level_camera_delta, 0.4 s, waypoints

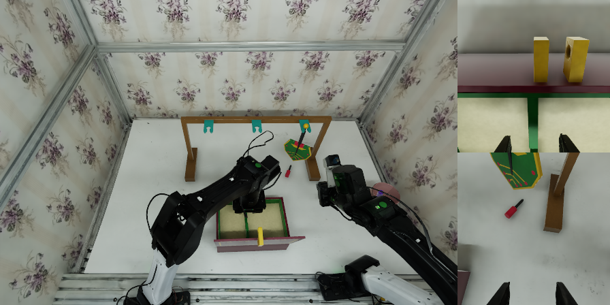R 312 712 413, -4 69 73, 99 -8 13, 38. L 58 790 362, -1 100 1, 100 1 4, 38. Camera 891, 0 79 61, 100 0 0

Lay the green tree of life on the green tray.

R487486536525517498499 L446462494512501499499
